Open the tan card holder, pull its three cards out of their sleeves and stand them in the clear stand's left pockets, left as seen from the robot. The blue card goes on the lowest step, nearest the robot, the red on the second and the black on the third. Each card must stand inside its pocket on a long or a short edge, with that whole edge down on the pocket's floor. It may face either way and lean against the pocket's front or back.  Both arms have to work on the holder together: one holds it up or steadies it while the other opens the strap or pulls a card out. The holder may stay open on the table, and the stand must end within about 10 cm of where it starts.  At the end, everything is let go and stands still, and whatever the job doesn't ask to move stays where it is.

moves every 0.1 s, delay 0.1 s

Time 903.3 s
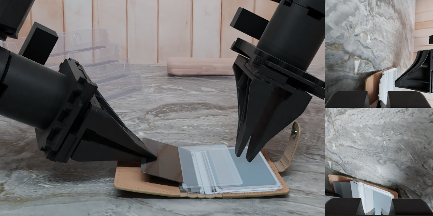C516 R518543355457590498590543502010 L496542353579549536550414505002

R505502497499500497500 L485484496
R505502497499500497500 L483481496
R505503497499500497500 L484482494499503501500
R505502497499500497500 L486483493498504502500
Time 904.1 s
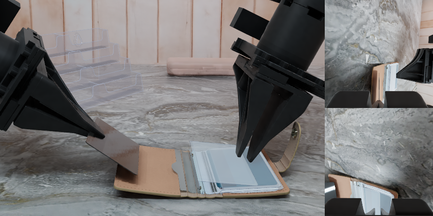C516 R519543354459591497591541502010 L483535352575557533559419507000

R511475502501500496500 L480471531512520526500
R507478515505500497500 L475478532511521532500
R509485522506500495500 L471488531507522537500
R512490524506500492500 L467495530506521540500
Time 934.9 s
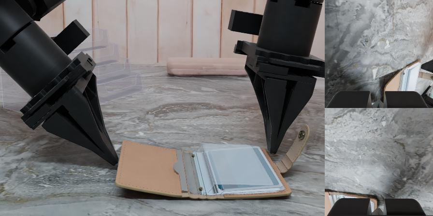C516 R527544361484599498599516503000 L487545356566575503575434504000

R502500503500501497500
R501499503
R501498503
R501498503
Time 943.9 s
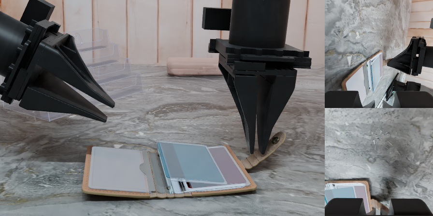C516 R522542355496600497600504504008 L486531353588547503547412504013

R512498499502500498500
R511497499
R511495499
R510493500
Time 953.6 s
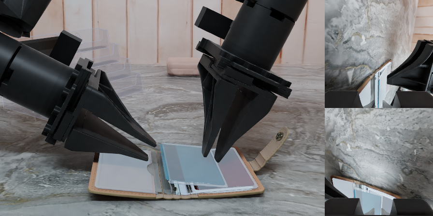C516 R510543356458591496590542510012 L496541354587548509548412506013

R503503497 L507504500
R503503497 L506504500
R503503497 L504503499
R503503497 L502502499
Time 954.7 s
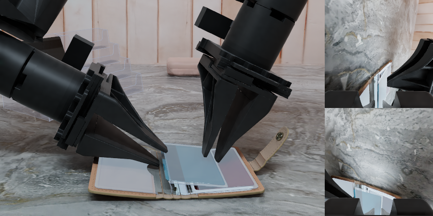C516 R510543356458591496590542510012 L498542353587548507548412505013

R503503497
R503503497
R503503497 L500501501
R503503497 L501501501
R503503497 L502502500
R503503497 L502503500
R503503497 L501502499500500500487
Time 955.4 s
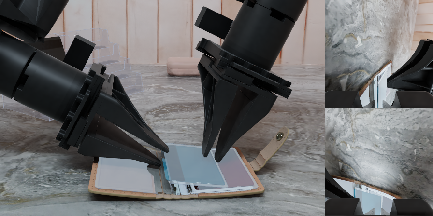C516 R510543356458591496590542510012 L499542354588548507547412505013

R503503497 L501502499500500501487
R503503497 L500502498
R502503498
R502503498
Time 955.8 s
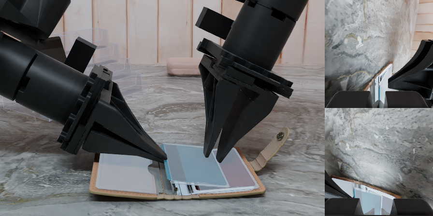C516 R511543356458591496590542510012 L499543354588548507548412505000

R502503498
R502503498
R502503498
R502503498
R502503498
R502503498
R502503498
R502503498
R502503498
R501503498 L498500499
R502503498 L496500499
R501503498 L494500498
R501503498 L491500498
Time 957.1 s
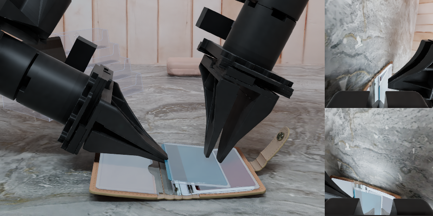C516 R511543356459591496590542510012 L499543354587548507548412505000

R501503498 L489500498
R501503498 L488501498
R501503498 L487500498
R501503498 L486499498
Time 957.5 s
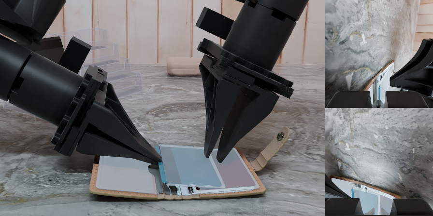C516 R511543356459591496590542510012 L497543353587549508549413505000

R501503498 L486497498499503498500
R501503498 L486497498499503498500
R501503498 L487497498499503498500
R501503498 L487497498
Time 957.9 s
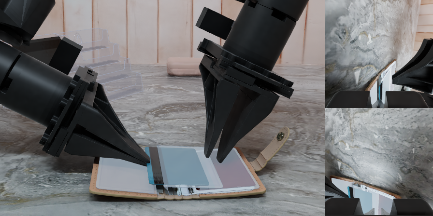C516 R511543356459591496590542510012 L495543353587549508549413505000

R501503498 L489497498
R501503498 L490497498
R501503498 L492498498
R501503498 L493498498
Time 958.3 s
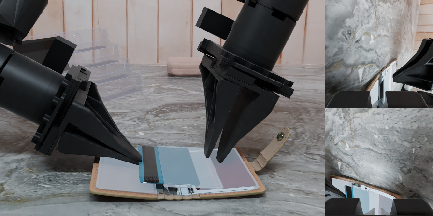C516 R511543356459591496590542510012 L493543353587549508549413504000

R501503498 L494498498498501498515
R501503498 L495498498498501499515
R501503498 L495498498498501499514
R501503498 L493505498
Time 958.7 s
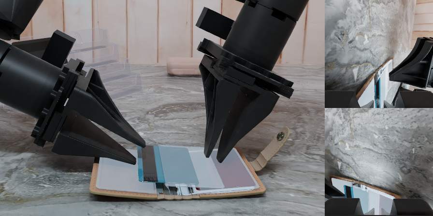C516 R511543356459591496590542510012 L493541354588547507547412503016

R501503498 L496504497
R501503498 L498503497
R501503498 L499503497
R501503498 L499503497
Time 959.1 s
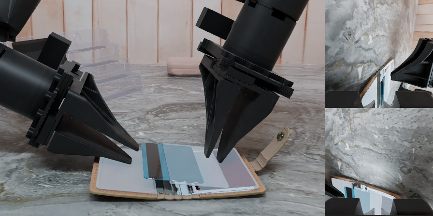C516 R511543356459591496590542510012 L492542354588547507547412504013

R501503498 L500501503502494500500
R501503498 L500499508505489500500
R501503498 L501498509506488500500
R501503498 L501497512508484501500
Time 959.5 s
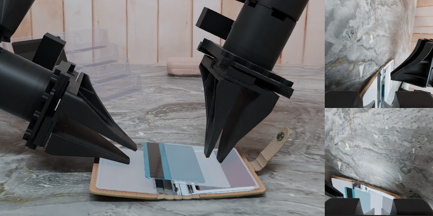C516 R511543356459591496590542510012 L491542353588547510546411505013

R501503498 L501495514510481501500
R501503498 L500494513511478501500
R501503498 L499494512511478501500
R501503498 L500495510509482501500
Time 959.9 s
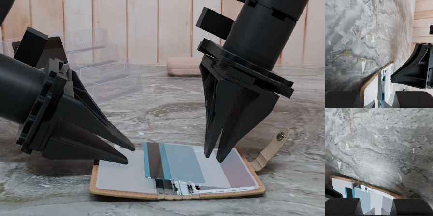C516 R511543356459591496590542510012 L490541353585547525547412505013

R501503498 L500496508506487501500
R501503498 L501497505505491500500
R501503498 L501497501504493500500
R501503498 L501497501503495500500
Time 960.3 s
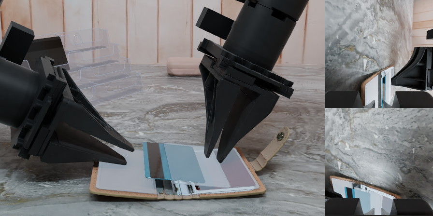C516 R511543356459591496590542510012 L490541353581546536548412505013

R501503498 L501498502502496500500
R501503498 L501498503501497500500
R501503498 L501498503
R501503498 L502497503
R501503498 L502497503
R501503498 L501497503
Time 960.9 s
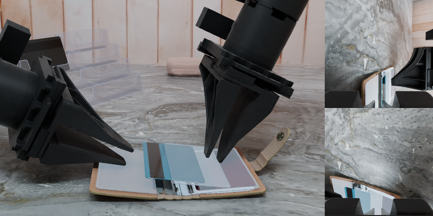C516 R511543356459591496590542510012 L490541353580546538548413505013

R501503498 L501498502
R501503498 L501498502
R501503498 L501498502
R501503498 L501498502
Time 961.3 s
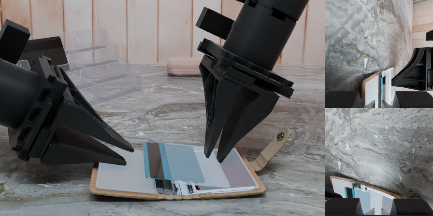C516 R511543356459591496590542510012 L490541353580546539548413505013

R501503498 L501498502
R501503498 L501498502
R501503498 L501498502
R501503498 L501498502
R501503498 L501498502
R501503498 L501498502
R501503498 L501498502
R501503498 L501498502
R501503498 L501498502
R501502498 L501498502
R501503498 L501498502
R501503498 L501498502
R501503498 L501498501
R501503498 L501498501
R501503498 L501498501
R501503498 L504498502
R501503498 L507499502501499499500
R501503498 L511500501
R501503498 L513502497
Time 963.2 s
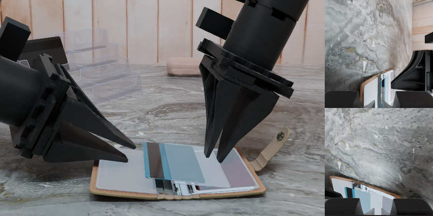C516 R511543356459591496590542510012 L491541354578546542549413505013

R501503498 L511502496
R501503498 L510502497
R501503498 L510502497
R501503498 L510502497498502498500
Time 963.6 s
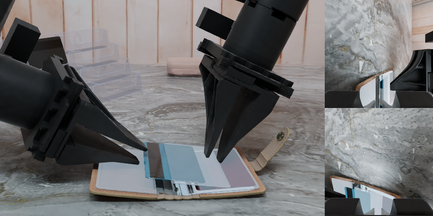C516 R511543356459591496590542510012 L493542354578546542549413504013

R501503498 L510502496498503499500
R501503498 L510502495498503499500
R501503498 L508501495498503499500
R501503498 L506503494498503499500
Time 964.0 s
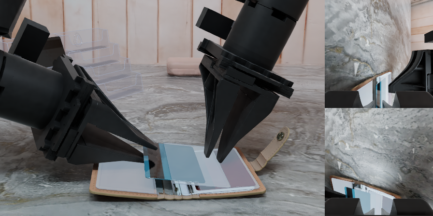C516 R511543356459591496590542510012 L496542355578545543548413504013

R501503498 L503504494497502499500
R501503498 L503503494497502499500
R501503498 L503501494498503499500
R501503498 L503501494498503499500
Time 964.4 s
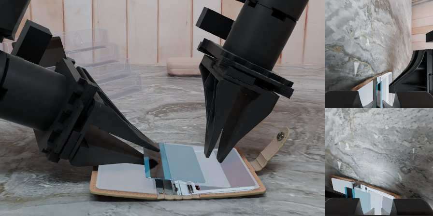C516 R511543356459591496590542510012 L496542355578546542549413504013

R501503498 L503501495498502499500
R501503498 L503501496
R501503498 L502501496
R501503498 L501501497
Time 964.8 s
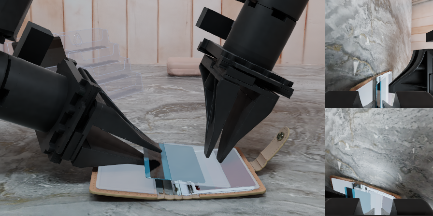C516 R511543356459591496590542510012 L497542354579545542548412505013

R501503498 L500501497
R501503498 L500501498
R501503498
R501503498
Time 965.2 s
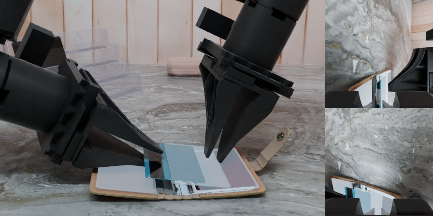C516 R511543356459591496590542510012 L497542354579545540548412505013

R501503498
R501503498
R501503498 L499501498
R501503498 L499501497
R501503498 L499501497500500501487
R501503498 L498501499500500501487
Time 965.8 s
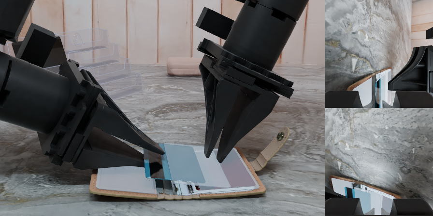C516 R511543356459591496590542510012 L497542353580546540548412505009

R501503498
R501503499
R501503499
R501503499
R501503499
R501503499
R501503499
R501503499
R501503499
R500503499
R501503499
R500503499 L497500499
R500503499 L494499500
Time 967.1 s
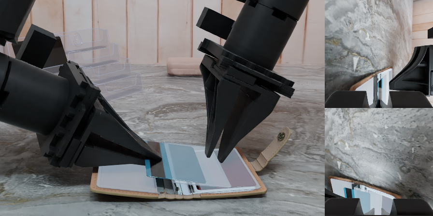C516 R511543356459591495590541510012 L497543352579546539548413505004

R500503499 L491499499
R500503499 L488499499
R500503499 L486498499
R500503500 L486498499
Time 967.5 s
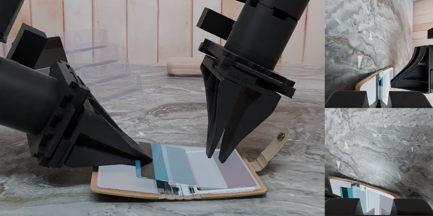C516 R511543355459591495591541510012 L494542352579546540549413505003

R499503500 L486498499500501500498
R499503500 L486499498
R499502500 L485499497498502501500
R499502500 L485499495497502502500
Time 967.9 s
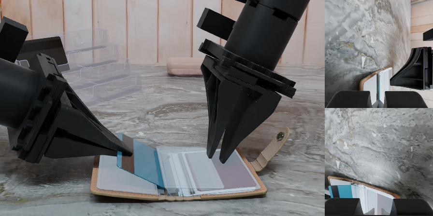C516 R511543355459591495591541510012 L490540352579545541548412504000

R499503500 L485496495497502502500
R499503500 L486495494497502502500
R499502500 L485494494497502502500
R499502500 L485495494496501502500
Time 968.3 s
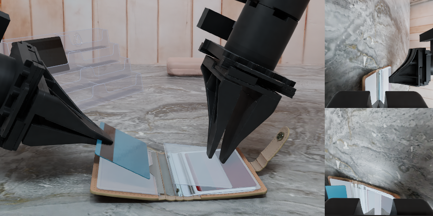C516 R511543355459591495591541510012 L485537352579545540548412504000

R499503500 L487492496497501501500
R499502500 L489490499499500500500
R499503500 L493495499
R499503500 L496501498
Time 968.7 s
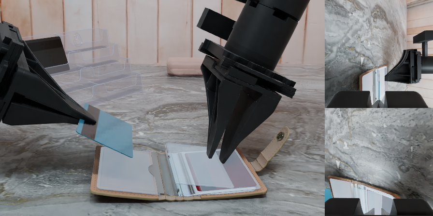C516 R511543355459591495591541510012 L482532352580544541547412503000

R499502500 L498506497497501501500
R499502500 L499506497497501501500
R499503500 L499505498
R499503500 L499505499
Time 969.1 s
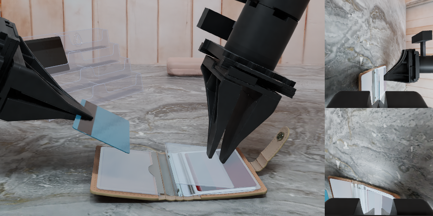C516 R511543355459591495591541510012 L481532352580544541547412503000

R499502500 L499505499
R499503500 L499504499
R499502500 L500503499
R499502500
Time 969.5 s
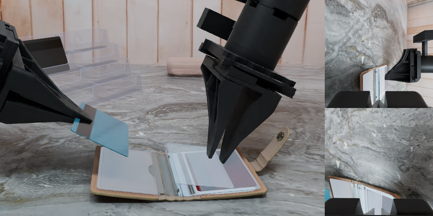C516 R511543355459591495591541510012 L481532352580545540547412504000

R499502500
R499503500
R499503500
R499502500
R501496497498500499500 L498501500498501502500
R503490495497500498500 L495502499496502504500
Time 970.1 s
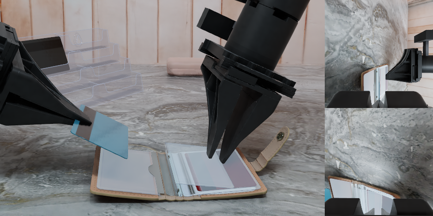C516 R511543355459591495591541510012 L481533351580546540548412505000

R506484496498500498500 L493498504497504508500
R506478500 L493490510500506510500
R505480510503501497500 L495483518505509514500
R501482522508501497500 L494484521507511517500
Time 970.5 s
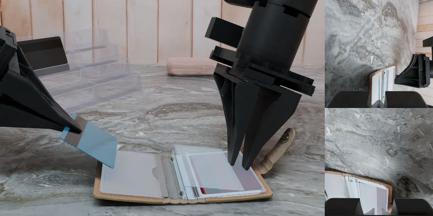C516 R517543349468594486594533507012 L479534353576554535555417507000

R501484534512500493495 L492490520507513521500
R503487541513499489495 L490496519507514524500
R500492542513499490495 L489502519505514526500
R497497540512499492505 L487504520505513528500
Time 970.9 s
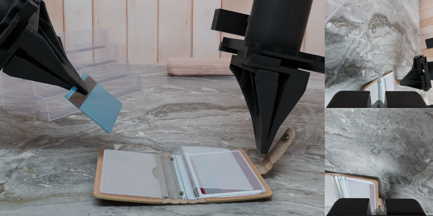C516 R523540353483598489598518509002 L479528362571563532568427493000

R491502532510500497496 L485502522506512528500
R485504529509500502500 L484500523507512528500
R481503526508500506500 L485499523507512528500
R479501524508500508500 L485499523507513528500
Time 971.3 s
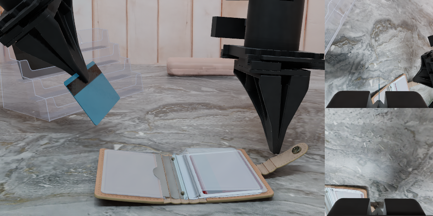C516 R526542356494599489599507510000 L478527370558576528581445479000

R477498524509500509500 L485498523507513528500
R476496524510501510500 L486498522508513528500
R476496524510501510500 L486496522508513528500
R476496524510501510500 L486495523508513528500
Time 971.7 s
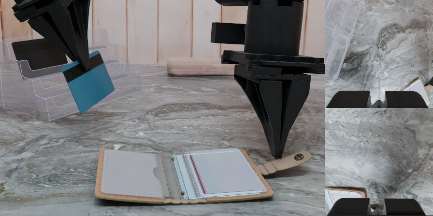C516 R527543356495599488599506510000 L476525379543586527588467466000

R476496524510501510500 L486494525508513528500
R477496524509501509500 L486494525508513528500
R478496522509501509500 L487493525508513528500
R481496518507501508500 L488493526508513527500
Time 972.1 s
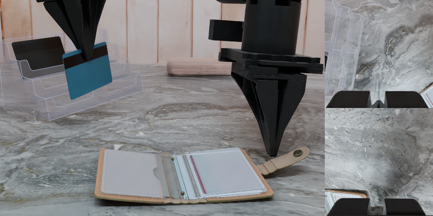C516 R525543359493599492599508511000 L475524387526592529587491452000

R486498512504501506500 L489493527508512523500
R492498506502501503500 L489494528508511520500
R497499502 L486497526506508514500
L485500524505505509500
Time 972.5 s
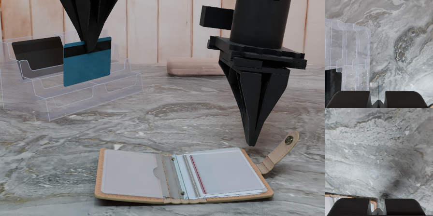C516 R521542363487599498599513511000 L474523395512594533581510442000

R501501498 L486501519504503505500
R502501498 L485500518504501503500
R502501498 L488500516504500502500
R502501498 L491501514504500502500
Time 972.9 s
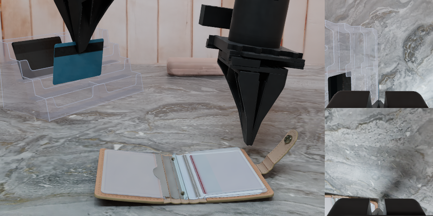C516 R521542363487599498599513511000 L470524399509594533579514440000

R502501498 L493502513503500501500
R502501498 L495503512503500501500
R502501498 L493505511
R502501498 L494506509502499501500
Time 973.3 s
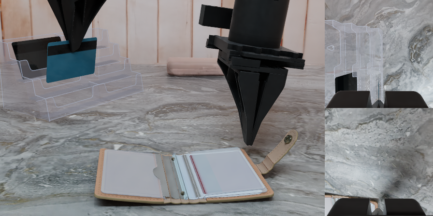C516 R521542363487599498599513511000 L468524401508594534579515440000

R502501498 L496505507
R502501499 L498503507
L500502507
L500502506
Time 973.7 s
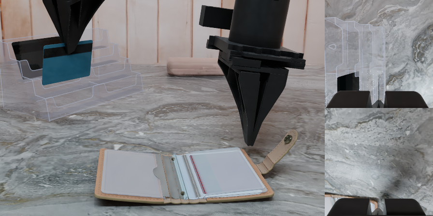C516 R521542363487599497599513511000 L467525402508594534579515441000

L500502506
L500502506
L500502506
L499502504
L499501503
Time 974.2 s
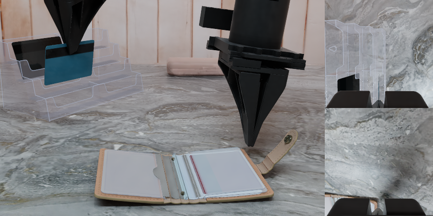C516 R521542362487599497599513511000 L467525403508593535579515441000

L499500502
hold
hold
hold
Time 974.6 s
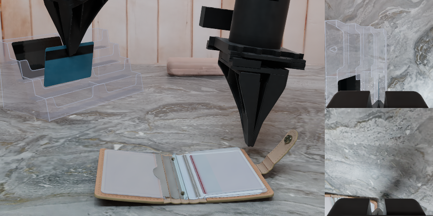C516 R521542362487599497599513511000 L467526403507593535579516441000

hold
L502499501500500498500
L503500501500501496500
L503502501499501494500
L504504500497502491500
L503506498495502489500
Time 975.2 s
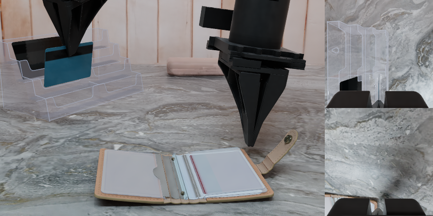C516 R521542362487599497599513511000 L466526404508593536580516441000

L504507498493502487500
L504509498493502486500
L506511498493502486500
L506515496493502488500
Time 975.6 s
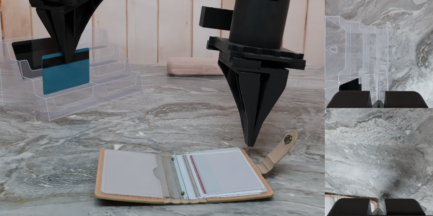C516 R521542362487599497599513511000 L465529405517594531581505442000

L506516496493502489500
L506515496494502492500
L505514496495502494500
L505511495496502496500
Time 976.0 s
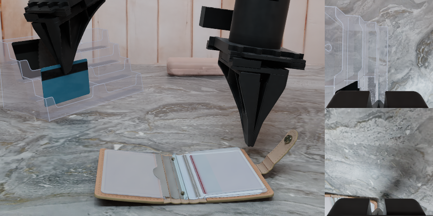C516 R521542362487599497599513511000 L464533405524594526581496442000

L504509494497502497500
L504506494497501497500
L504504495498501497500
L504502496498501497514
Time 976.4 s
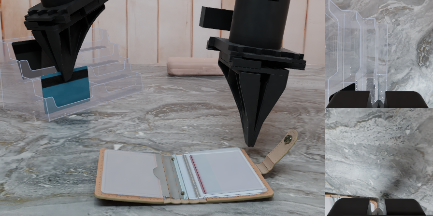C516 R521542362487599497599513511000 L464535405525594524581494442000

L504502496498501497513
L503502496498501498513
L503502496498501498500
L503502496
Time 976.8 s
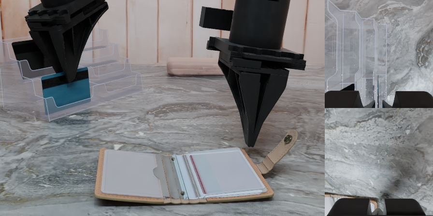C516 R521542362487599497599513511000 L465535405526594524581493441012

L502502497
L501501498
hold
hold
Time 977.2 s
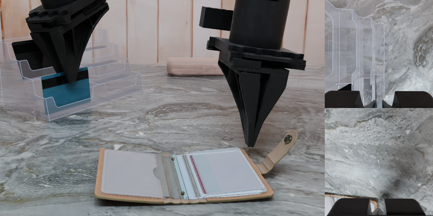C516 R521542362487599497599513511000 L465536404527594523580491441012

L498495498
L497489496498500501500
L496486497499499502500
L495483500
L497478503505498506500
